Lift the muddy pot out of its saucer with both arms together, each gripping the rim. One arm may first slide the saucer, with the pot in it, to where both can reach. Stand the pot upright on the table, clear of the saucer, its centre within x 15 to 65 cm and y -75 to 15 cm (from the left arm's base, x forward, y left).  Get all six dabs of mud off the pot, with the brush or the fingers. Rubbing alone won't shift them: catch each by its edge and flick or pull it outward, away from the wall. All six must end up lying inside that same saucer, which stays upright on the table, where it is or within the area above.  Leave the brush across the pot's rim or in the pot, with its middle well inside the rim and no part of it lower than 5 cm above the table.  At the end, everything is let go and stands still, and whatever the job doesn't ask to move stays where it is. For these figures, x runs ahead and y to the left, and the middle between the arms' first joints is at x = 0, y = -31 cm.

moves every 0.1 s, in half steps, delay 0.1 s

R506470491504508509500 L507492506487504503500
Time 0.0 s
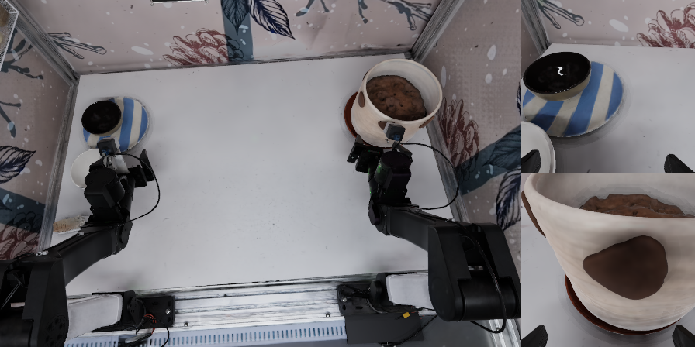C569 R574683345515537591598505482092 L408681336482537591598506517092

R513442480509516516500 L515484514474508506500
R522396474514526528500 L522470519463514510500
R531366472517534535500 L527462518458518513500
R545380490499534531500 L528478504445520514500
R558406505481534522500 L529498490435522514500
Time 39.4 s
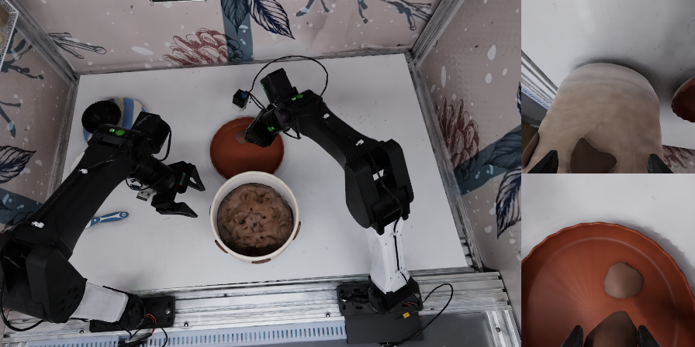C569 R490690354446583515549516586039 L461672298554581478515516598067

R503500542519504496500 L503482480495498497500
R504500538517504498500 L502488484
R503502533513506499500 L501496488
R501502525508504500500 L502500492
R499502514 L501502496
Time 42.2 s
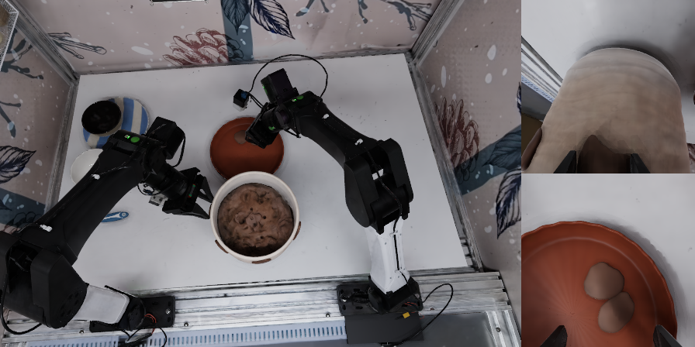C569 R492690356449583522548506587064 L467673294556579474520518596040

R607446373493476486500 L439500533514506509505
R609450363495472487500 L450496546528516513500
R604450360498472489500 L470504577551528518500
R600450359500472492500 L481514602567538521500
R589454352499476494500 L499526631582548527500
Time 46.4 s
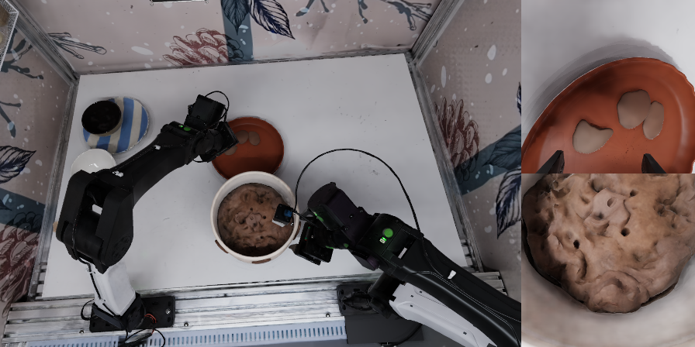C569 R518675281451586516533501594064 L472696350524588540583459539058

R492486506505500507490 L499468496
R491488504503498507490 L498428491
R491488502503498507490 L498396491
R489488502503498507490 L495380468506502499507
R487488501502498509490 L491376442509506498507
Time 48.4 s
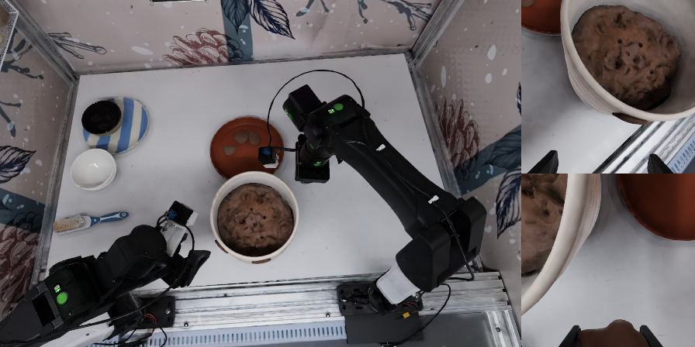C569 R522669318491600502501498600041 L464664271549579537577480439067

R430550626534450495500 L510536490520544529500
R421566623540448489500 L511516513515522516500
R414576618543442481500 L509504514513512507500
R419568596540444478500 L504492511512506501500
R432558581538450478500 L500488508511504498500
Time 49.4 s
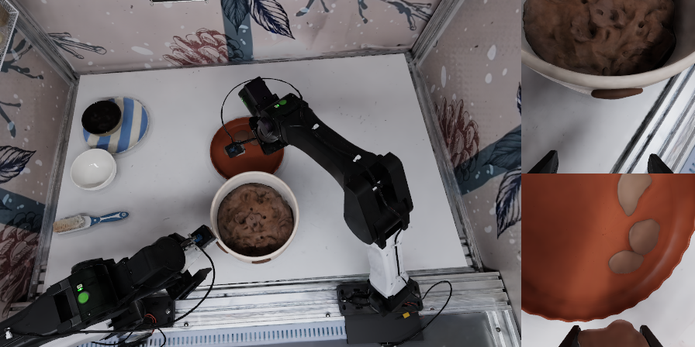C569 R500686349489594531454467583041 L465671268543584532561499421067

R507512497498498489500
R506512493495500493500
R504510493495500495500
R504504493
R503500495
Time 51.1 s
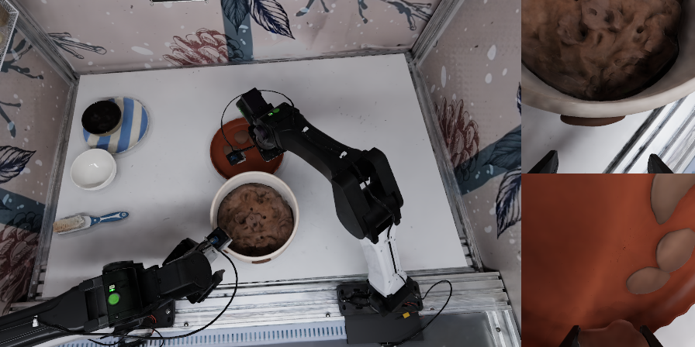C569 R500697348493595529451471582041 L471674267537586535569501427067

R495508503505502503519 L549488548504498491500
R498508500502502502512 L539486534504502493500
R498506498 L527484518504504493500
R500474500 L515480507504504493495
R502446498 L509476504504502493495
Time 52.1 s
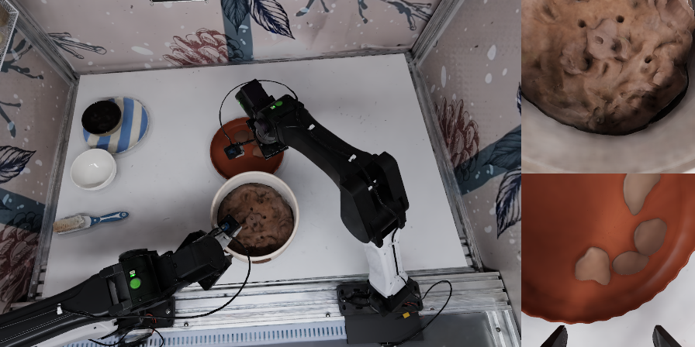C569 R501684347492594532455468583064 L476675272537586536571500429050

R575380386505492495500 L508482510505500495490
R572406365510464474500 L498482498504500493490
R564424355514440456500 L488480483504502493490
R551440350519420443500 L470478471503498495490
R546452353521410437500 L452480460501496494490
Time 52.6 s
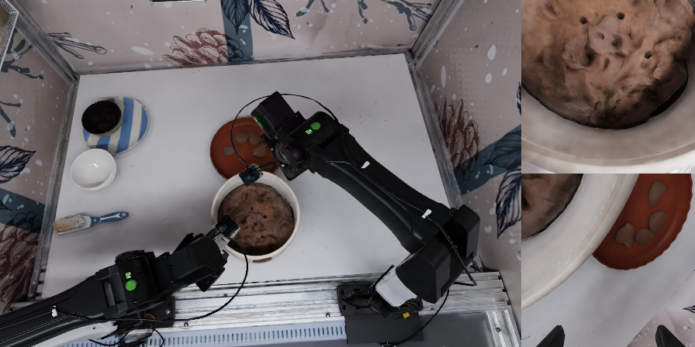C569 R511662324492592538440465572066 L475673271539585537570499429037

R538462351523406437500 L432500484489476502495
R532468351523406437500 L410526506475460513495
R522476351522410448500 L395542536459440517495
R515480354522416456500 L395538546450430511505
R508494358520428468500 L410528553443424499500
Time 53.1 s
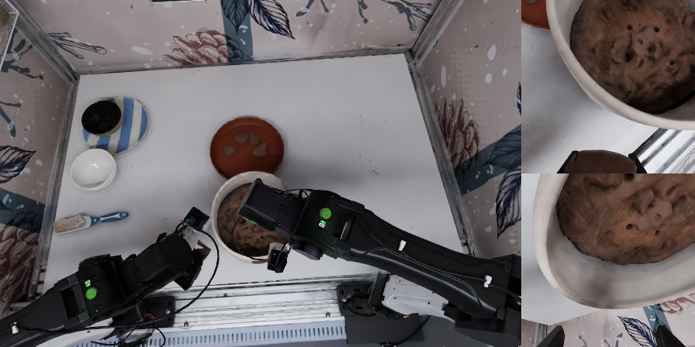C569 R511655290492588547403483516066 L463669275535584542584492447037

R498502364518438475500 L429524558440422486500
R488526374517456479500 L458528575434422473500
R479546384517472481500 L483530591431422462500
R479566413518496484500 L527536605436440457500
R477576439519512488500 L562536615443456452500
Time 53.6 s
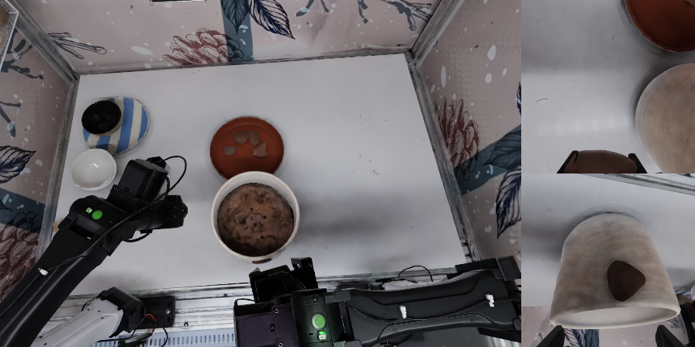C569 R505660259482585549404496472066 L449673297522594527597475508037

R483560492517520496500 L595538612458482458500
R486540527514518503500 L610540609467498464500
R492514537509512506500 L618542601478512470500
R497500530507508504500 L622544596487520476500
R500496516506502501500 L609542570490522481500
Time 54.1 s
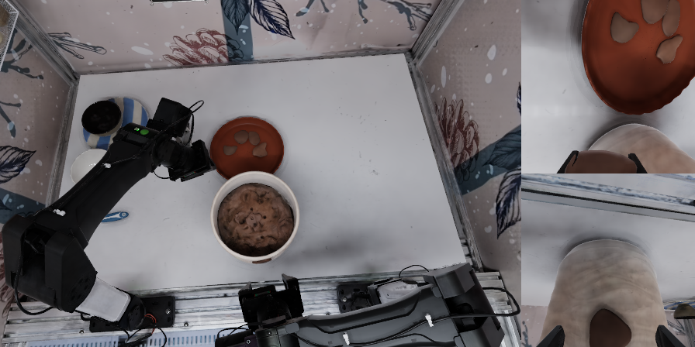C569 R501671256488583555402500479066 L466681326538591513588460523037

R505496513507502497500 L591540550493520486500
R508496512507500497500 L551530518490514491500
R509496512507500495500 L526522496489510495500
R510496510505500495500 L509518479486508497500
R508498508 L504518474486506499500
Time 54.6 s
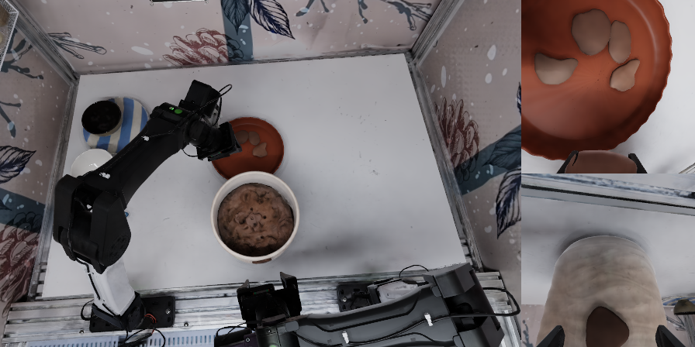C569 R500671256487582556402499479066 L480685338545588513587453515037

R508498508 L504520474486506499500
R507498506 L504520474486504499500
R505500503 L501520476486504499500
L501518480487504501500
L500514484491502502500
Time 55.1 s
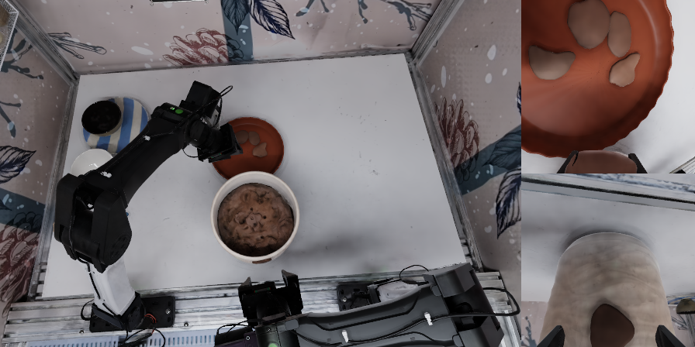C569 R501670257489581558402501480066 L480686336546588509587453515037

L500506492
hold
hold
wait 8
R495502513500502502500 L502520502
R492506527500504502500 L505544503
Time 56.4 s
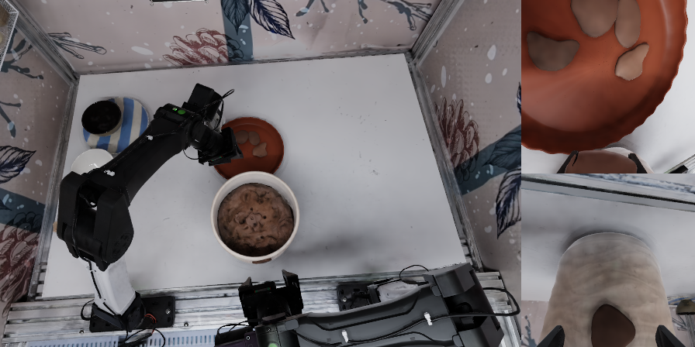C569 R501670258489581558402502479066 L480687334546589505587454516037

R487508538498506502500 L507566504
R481508539497504503500 L507586497500498502500
R477508536497504503500 L503570497
R476512533 L500546500
R479512520 L499520506502498500519
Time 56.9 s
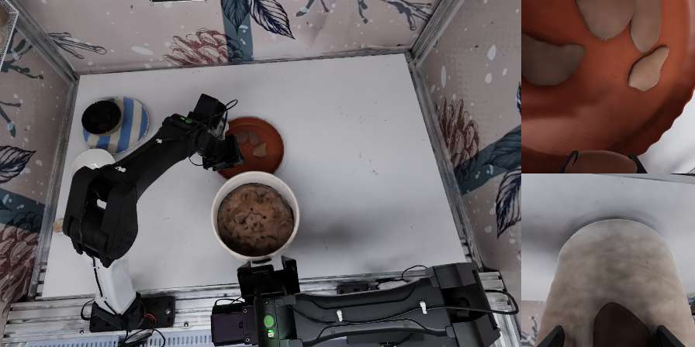C569 R500672265492581558401502484066 L482696334546589506587454515037

R484508517 L499514504502498500519
R489504512503504503495 L496516499500498502512
R492500506505504503495 L495516497
R494498507505504503490 L493488494
R494500507506504501490 L495456495
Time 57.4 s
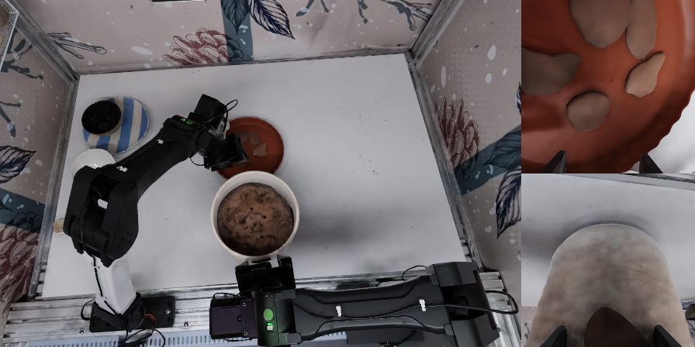C569 R499672266491583555402501482061 L482697335547588508587453514055

R494500507506504501490 L489428493499502504500
R494498509508504502490 L484404496503506503500
R494498509508504502490 L458414486508518508510
R493498511508504502490 L432428472513530513510
R495498495508504502490 L389450456519550523509
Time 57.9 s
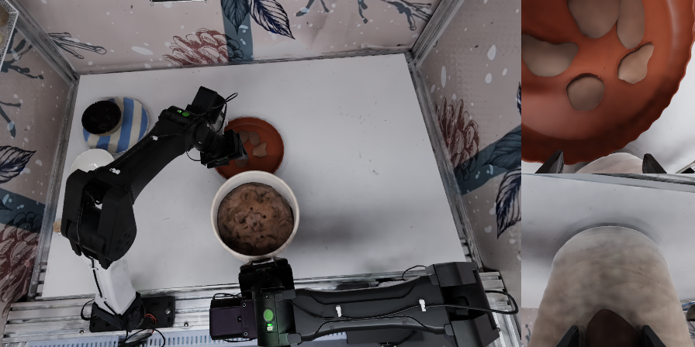C569 R499673265491583554401501483043 L480689334544590505589456512062

R499498477508502502490 L354466446524566530500
R502494457504502501490 L334482429525580536500
R504490439500502502495 L327486423524588538500
R481488438487512513495 L329486422522594538500
R461486448476526525495 L329486424518598537500
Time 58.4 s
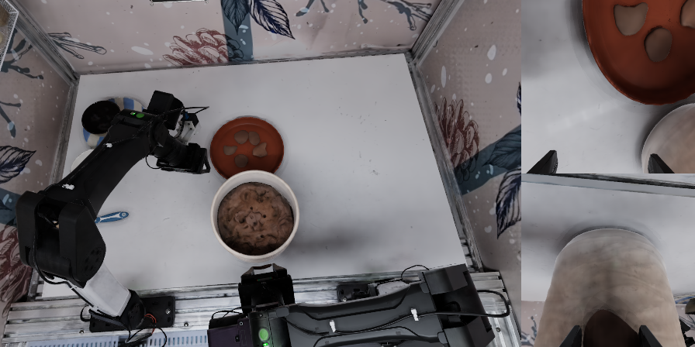C569 R499672261491580559401500484040 L452686325529596502593472474068

R428488465460546542505 L331486424514598536500
R404492470446558555500 L331488420510598535500
R387494484438568564500 L332488417507598534500
R373494489433574569500 L335486415502598535500
R370492505431578570500 L336484417496598536500
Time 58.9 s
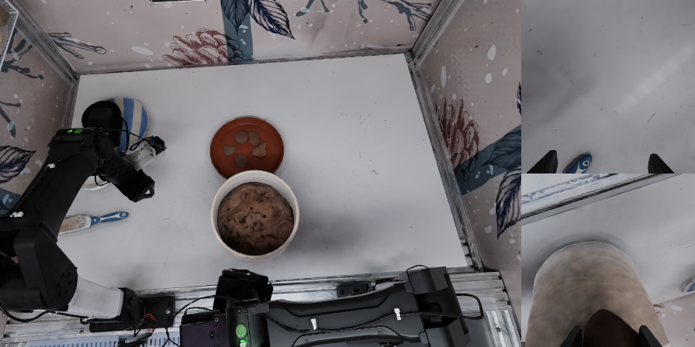C569 R485669259485586548405474517041 L418686312510600501572494430068

R369490517431580570500 L339486416492596537500
R379486538433584569500 L358488422489588532500
R384484551433584567500 L375488428485580529500
R397482567436588565500 L415506452489562522500
R406480581436588563500 L444526469493546515500
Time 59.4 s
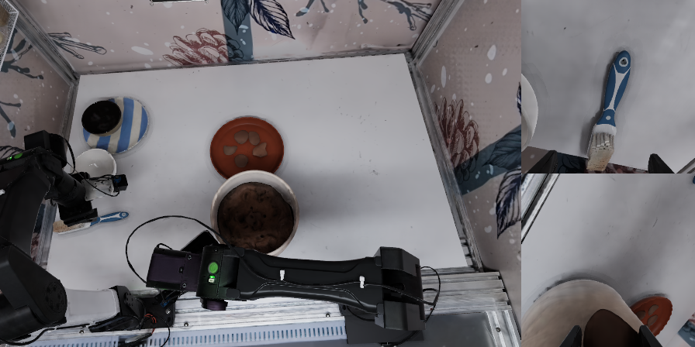C569 R466669273474591533445458573041 L388686298489599496535500406068

R424480591439590562500 L473522482496530507500
R436480600439592560500 L487508493499518504500
R459482606440594556500 L492494500502510502500
R473484609440594554500 L497492497500506502500
R496492606441596550500 L500494492
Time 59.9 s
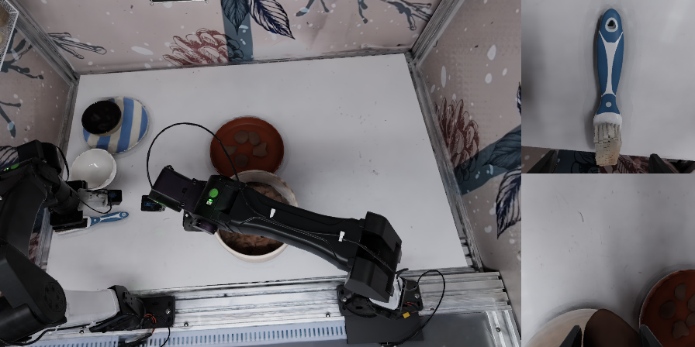C569 R461669299468591527513476596041 L383689296484599496520500402068

R509498605442596548500 L502494492
R527510598443596544500 L502494492
R536518594444596540500 L502494492
R551530583445594535500 L502494492
R561544575448592531500 L501494494
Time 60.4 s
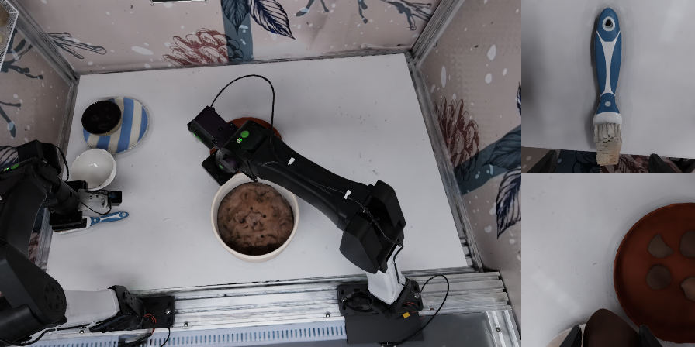C569 R474674324470592523574508567041 L383689296484599496518499402068

R568556563451588526500 L501496496
R574566554454584522500
R552558541463568520500
R534546530471554520500
R499522514483530521500
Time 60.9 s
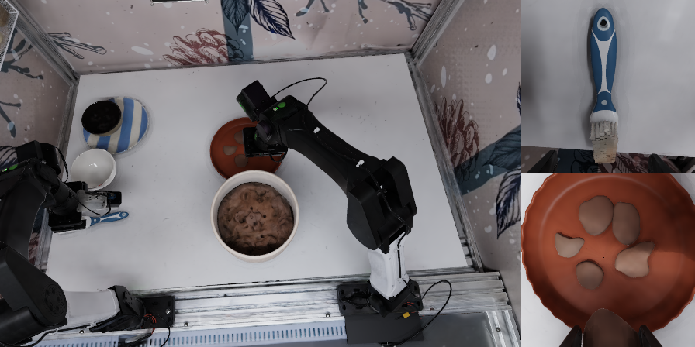C569 R495685339477596516597521511041 L383689295484599496519499402068

R477508503489514520500
R462500495496502519500
R464498496496498518500
R464500496496496516500
R466500494496496516500
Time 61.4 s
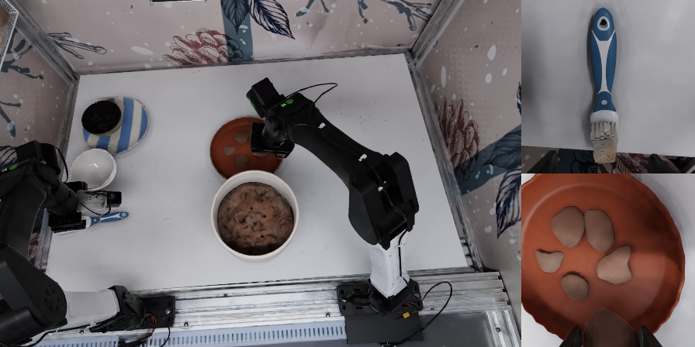C569 R498687341476596515597524499041 L383689295484599496519499402068

R470500495497496514500
R477498495500496510500
R485498494499496506500
R493500496
hold
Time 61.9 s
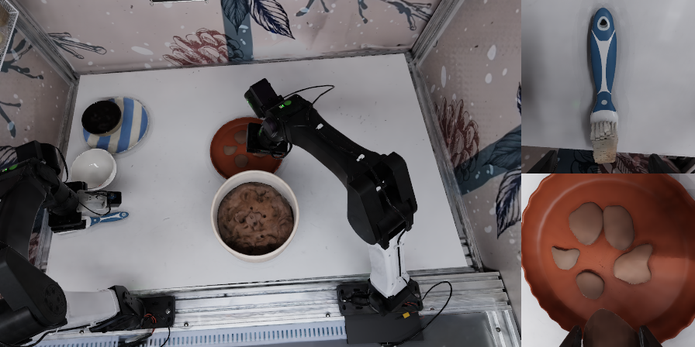C569 R494687341470594513595530500041 L383689295484599496519499402068

hold
hold
R503498503
R502498502
R502498502
hold
R502496502
R502496502
R502496502
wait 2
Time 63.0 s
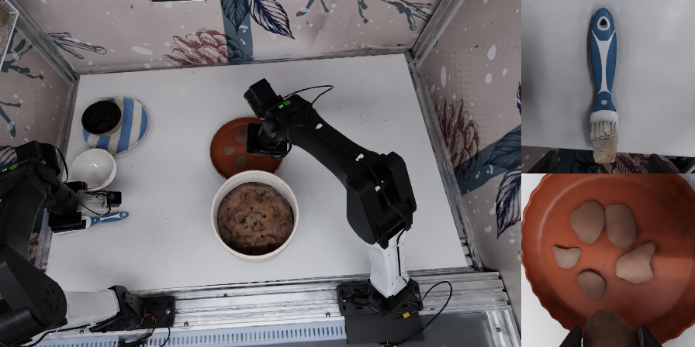C569 R494687340470594513595530500041 L383689295484599496519499402068

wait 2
R500522500 L492524500500498500500
R498544502 L484548500502494500500
R498566502 L482568498500494500495
R498582502500500498500 L487578495497498497495
R498562502 L490578500498500498491
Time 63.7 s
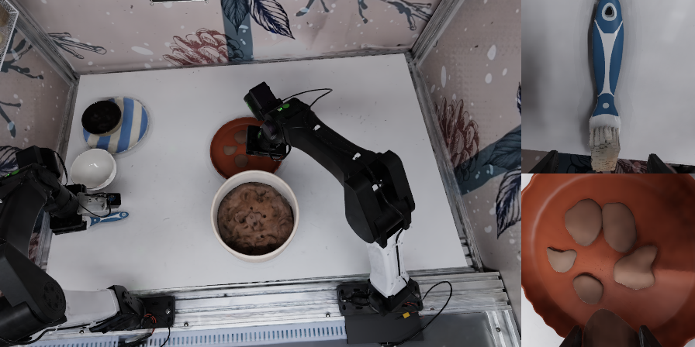C569 R494692340470595512595530500041 L381694295483599496522500402065

R495534503 L489574502500502500493
R495510505506500501519 L493554503
R497504503506500501519 L497534505
R500504500504500501512 L499516504500504500495
R501506496 L502510500498502498495
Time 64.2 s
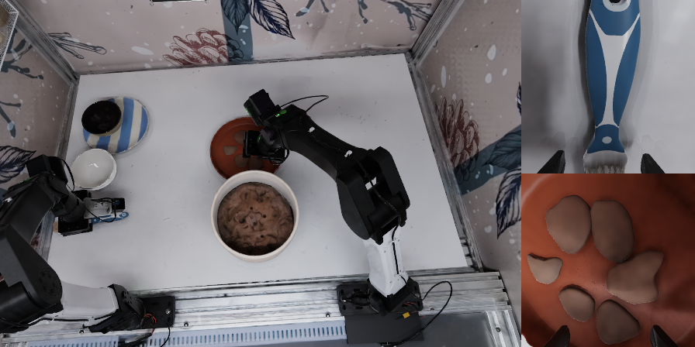C569 R493698341470595512595530500058 L379703295483598497522501403056

R501480496 L505512495495502497490
R498448498 L505512495495502497490
R498414500 L505512495495502497490
R497386503 L506512493495502497490
R519388504510500500508 L506514493495502497490
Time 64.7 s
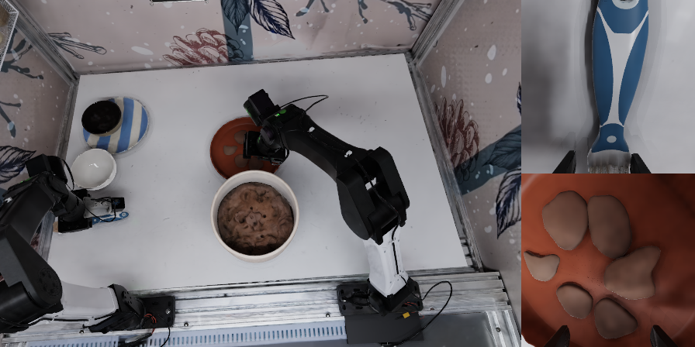C569 R493696341471595512596529500058 L378703295483598497522501403039

R543402500515498495508 L505512495495502497490
R587418497525498487506 L505484497497502497490
R616430502535496481500 L504456499498502498490
R647434513547500476500 L520436501498500498490
R653426529557500474500 L534422502501498496490
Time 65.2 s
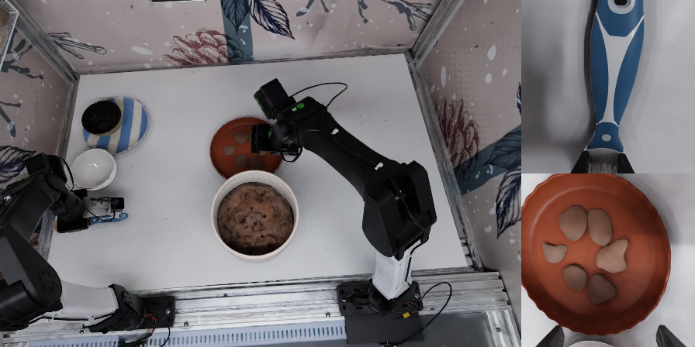C569 R504682339476595522597524504067 L379701295484599495522498402021

R650420536565502474500 L571414504503492497490
R643416537568502472500 L602414503502488492492
R621424536561504475500 L631414501502484490494
R601432535553504475500 L642412498503478488495
R560450532538502484500 L647408493505474487500
